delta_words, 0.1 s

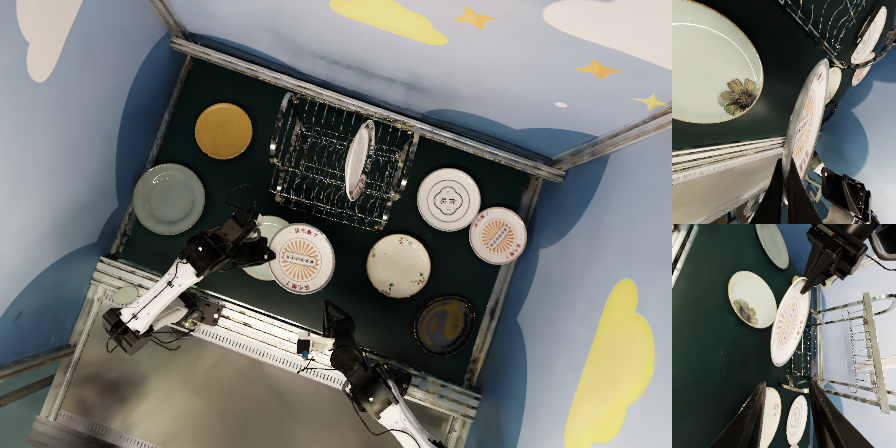R -24 1215 -135, -41 52 75, 12 -79 61, 45. L -177 1245 1, 58 80 -14, 81 -56 15, 5. Camera 1457, 0 100 7, 100 0 0

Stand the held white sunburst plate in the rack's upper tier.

R left 6 down 6 away 4 tipnear 1 tipleft 2 close 1 L right 14 up 25 tipaway 1 cw 2 tipright 6 close 5
